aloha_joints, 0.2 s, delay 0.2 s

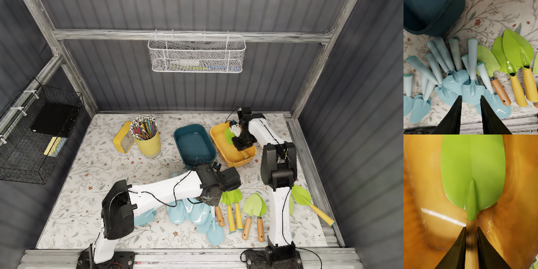R joints 7 133 112 -60 -1 -17, 482 -238 35, 14 5 -99, 42 -91 2, 20. L joints -66 119 105 -72 -16 -44, 211 -58 110, 28 5 -96, -34 -93 -14, 33. Camera -106 -40 893, 62 -1 -79, -1 -100 0
[-1.148, 2.075, 1.834, -1.258, -0.280, -0.776, 0.36, 0.127, 2.320, 1.952, -1.051, -0.020, -0.302, 0.21]

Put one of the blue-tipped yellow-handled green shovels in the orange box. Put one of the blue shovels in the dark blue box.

[-1.148, 2.076, 1.834, -1.258, -0.280, -0.776, 0.37, 0.121, 2.348, 1.953, -1.028, -0.035, -0.312, 0.00]
